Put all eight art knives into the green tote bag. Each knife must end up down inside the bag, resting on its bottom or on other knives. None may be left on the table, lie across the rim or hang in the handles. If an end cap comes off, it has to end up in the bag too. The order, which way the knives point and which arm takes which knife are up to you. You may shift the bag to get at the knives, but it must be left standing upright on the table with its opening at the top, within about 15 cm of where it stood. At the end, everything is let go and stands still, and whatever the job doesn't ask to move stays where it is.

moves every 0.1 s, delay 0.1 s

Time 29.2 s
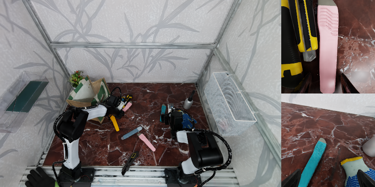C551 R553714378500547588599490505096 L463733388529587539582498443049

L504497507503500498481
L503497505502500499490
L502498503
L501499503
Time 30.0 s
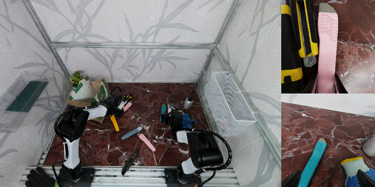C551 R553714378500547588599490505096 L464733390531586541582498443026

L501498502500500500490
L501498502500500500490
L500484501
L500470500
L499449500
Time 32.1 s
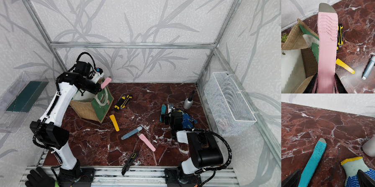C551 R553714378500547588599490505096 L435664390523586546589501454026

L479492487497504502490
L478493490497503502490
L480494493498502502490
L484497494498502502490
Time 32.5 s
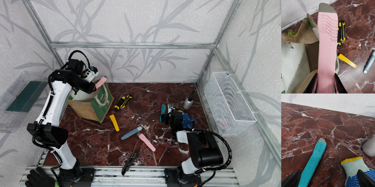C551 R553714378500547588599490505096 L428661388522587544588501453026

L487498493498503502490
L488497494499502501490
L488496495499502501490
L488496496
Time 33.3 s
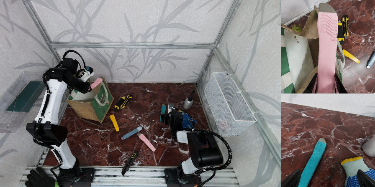C551 R553714378500547588599490505096 L422661387521589541588501453026

L497497497
L497497498
L497497498
L498497498
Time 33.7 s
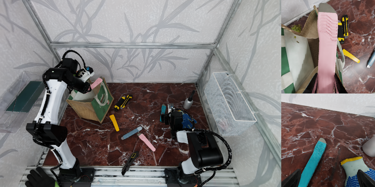C551 R553714378500547588599490505096 L422661387521589541588501452026

L499497498
L500497498
L500497499
L500497499
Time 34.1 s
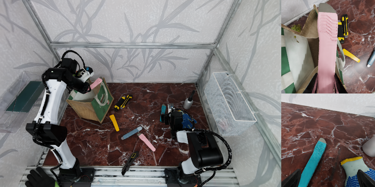C551 R553714378500547588599490505096 L421661387522589541587501451026

L500497499
L500497499
L500497499
L500497499
L500497499
L500497499
L500497499
L486499497496497501490
L473501495491495501490
L468517494485495503490
L472543493478496504490
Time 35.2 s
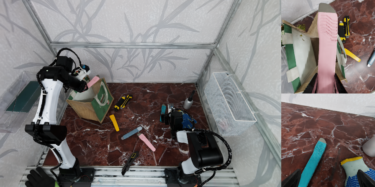C551 R553714378500547588599490505096 L416656386520588543589502455026

L485553491476499504490
L493557496477501505490
L496557501479502506490
L497552503482502505490
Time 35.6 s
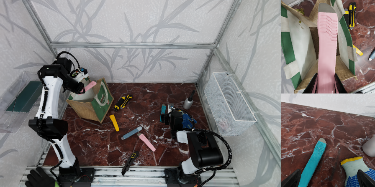C551 R553714378500547588599490505096 L411665385517594529590497457026

L500556505482503505490
L502557506482503504490
L503550505485503504490
L504553506486504503490
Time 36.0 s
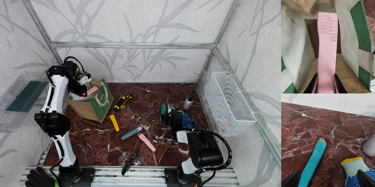C551 R553714378500547588599490505096 L411677387515598516590494456026

L505555506488504503490
L504548505490504503490
L506553505492503502490
L507556504494503501490
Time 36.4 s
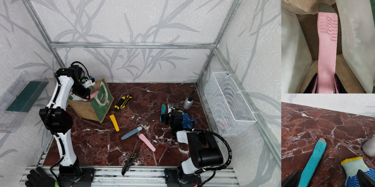C551 R553714378500547588599490505096 L412688388514599508589491455026

L506548502495502501490
L507542504499502500490
L507535507502501499490
L508536504501501498490
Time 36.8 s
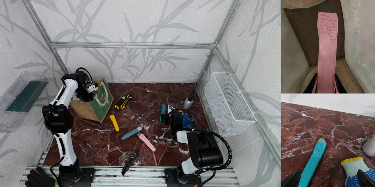C551 R553714378500547588599490505096 L413701389514599504588489454026

L508529504502500497490
L508522505503500497490
L507519503503500498490
L507515502502499498490
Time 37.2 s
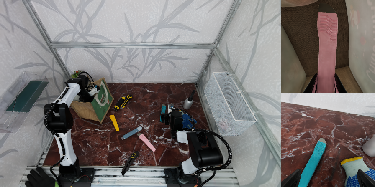C551 R553714378500547588599490505096 L414710390516598506588488454026

L506513500
L506511499
L506511497500499498490
L506512496
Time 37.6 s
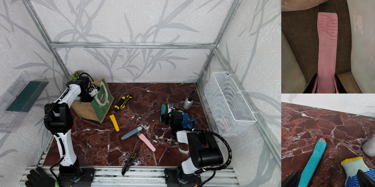C551 R553714378500547588599490505096 L415713392517598509588488454026

L506513495
L505510496499499499516
L505508495499500499516
L505507494498500499511
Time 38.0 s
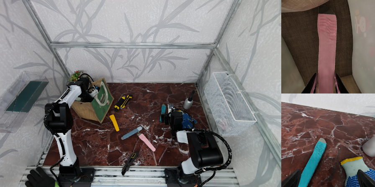C551 R553714378500547588599490505096 L415715393518598510588488454034

L505506492
L504506492
L504506491497500500500
L504505492
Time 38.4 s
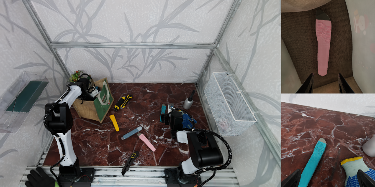C551 R553714378500547588599490505096 L415716393519598511588488454040

L503503495
L502501498
hold
hold
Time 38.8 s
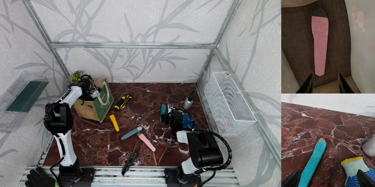C551 R553714378500547588599490505096 L416717391519598509588487454040

hold
L502488507504503501500
L505476516509506502500
L504461521514509500500
L501448524518510499500
L498441520517509498500
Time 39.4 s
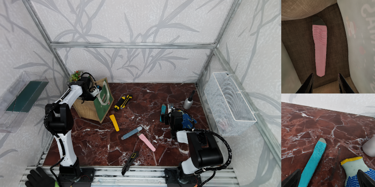C551 R553714378500547588599490505096 L418711395520597515586490450040

L498439516515508496500
L499438511511505495500
L500437506507502495500
L506434499505499495500
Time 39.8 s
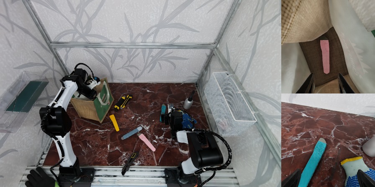C551 R553714378500547588599490505096 L419692400524593529583496444040

L511435494503497494500
L524450486501494493500
L535463481500491492500
L545487482499491494500
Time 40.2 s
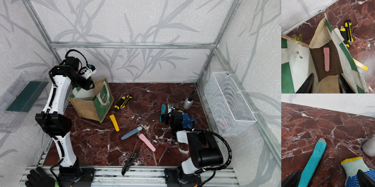C551 R553714378500547588599490505096 L422667400527587541584498446040

L545494486502491496500
L540497493506490498500
L522497505508490500500
L520503511509490501500
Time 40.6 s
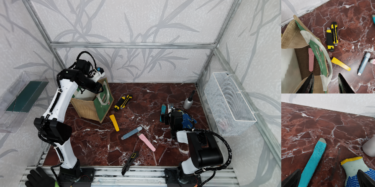C551 R553714378500547588599490505096 L439666390530587539586493449040

L523510513509490502500
L529517510508490503500
L530522510508491504500
L525524512509491504500
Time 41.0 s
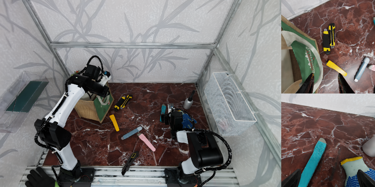C551 R553714378500547588599490505096 L449671388526586543589496454040

L517526513509491505500
L510529515509491504500
L506531515509492504500
L504533515508493503500
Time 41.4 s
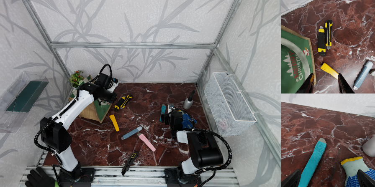C551 R553714378500547588599490505096 L456684386520587544590501457040

L503520515508494502500
L502520517508495502500
L500525518508495502500
L498537516506496503500
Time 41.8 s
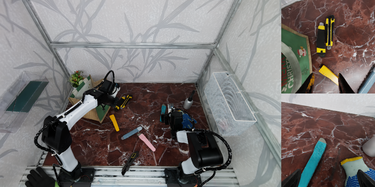C551 R553714378500547588599490505096 L457694387517587547592504460040

L498529514504497502500
L498530519505497502500
L498534522505497502500
L495543521503497503500
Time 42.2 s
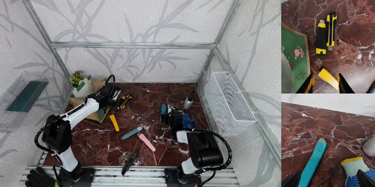C551 R553714378500547588599490505096 L457701387516586549592505462040

L494542518501498503500
L494533520502498503500
L493525522503498502500
L493522521503498502500
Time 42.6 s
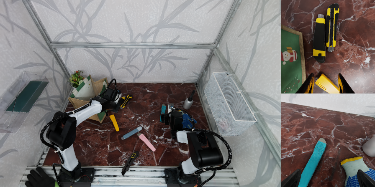C551 R553714378500547588599490505096 L457711389515586548592505462040

L492523518502499503500
L493522515502499503500
L493522514501500503500
L493522513501499503500
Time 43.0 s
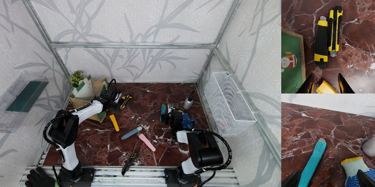C551 R553714378500547588599490505096 L456714392515585550593505463040

L492522513501499503500
L493522512
L493519511
L493517510
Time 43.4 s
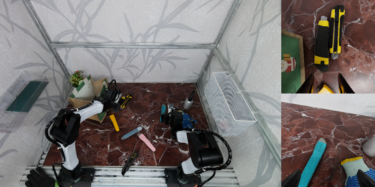C551 R553714378500547588599490505096 L456717394515585550593506463040

L493515508
L494514508
L494514507
L493514507499500503500
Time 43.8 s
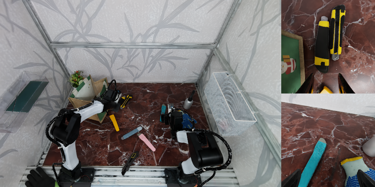C551 R553714378500547588599490505096 L456718395515585551593506463040

L494512506
L496506505
L499499504
L501495504
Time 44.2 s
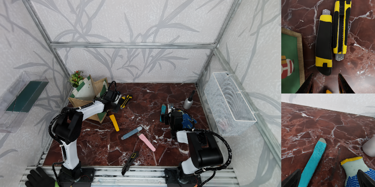C551 R553714378500547588599490505096 L454722395513586549593507463040

L501495503
L501496502
L501496502
L501496502
L501497502
